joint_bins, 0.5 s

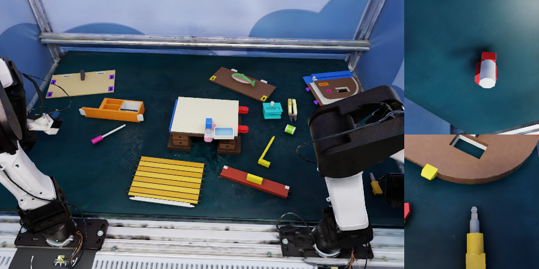R joints -92 66 35 -55 -46 -91, 117 -470 86, 72 -5 -69, -2 -100 5, 46. L joints 30 82 53 -60 -19 71, 172 462 80, -15 29 -95, -67 -74 -12, 37. Camera -296 -34 686, 67 3 -74, 4 -100 0

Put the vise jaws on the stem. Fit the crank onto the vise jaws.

115 147 130 131 130 109 123 124 133 133 124 130 125 97
